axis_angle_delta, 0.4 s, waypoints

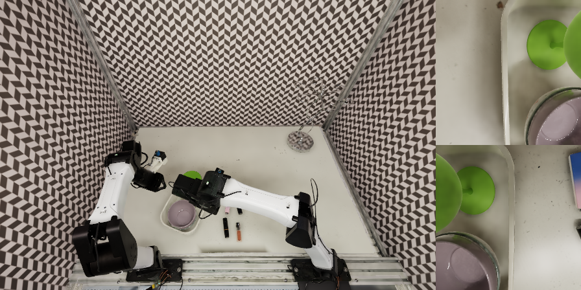R 197 114 173, 34 9 -93, -37 -90 -22, 25. L 268 297 163, 19 -31 -93, -38 -90 22, 25. Camera -110 59 876, 63 1 -77, 0 -100 -2

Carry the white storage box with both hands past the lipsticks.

right position: 0.0 0.0 -0.3; rotation: -0.84 0.40 0.38 0.9
left rotation: -1.00 -0.04 -0.07 0.9; gripper: 2.5
